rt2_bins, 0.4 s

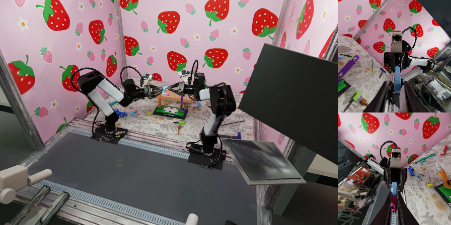R 190 -23 267, -9 100 -4, 72 3 -69, 12. L 178 33 251, 25 -95 21, -71 -3 71, 35. Camera -871 -350 872, 78 25 -58, 30 -95 0

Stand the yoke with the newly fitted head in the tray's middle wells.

0 128 128 128 128 128 128 255 127 121 129 128 128 126 161
